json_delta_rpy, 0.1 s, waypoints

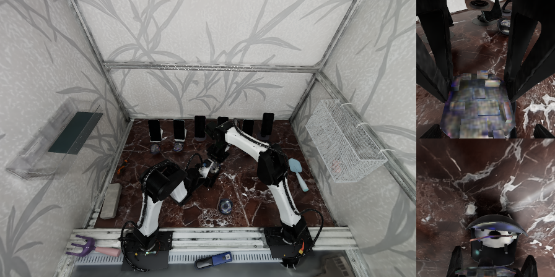R 349 1 71, -9 16 -98, -66 -75 -7, 43. L 323 17 35, 69 -66 -31, -69 -72 1, 84. Camera -122 76 854, 63 -5 -78, -4 -100 3

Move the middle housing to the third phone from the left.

{"right": {"position": {"x": -4.3, "y": -5.8, "z": -14.0}, "rotation": {"roll": -2.6, "pitch": 2.3, "yaw": -1.3}, "grip": 0.39}, "left": {"position": {"x": -2.0, "y": 0.1, "z": -8.0}, "rotation": {"roll": 0.0, "pitch": -0.9, "yaw": 0.5}}}
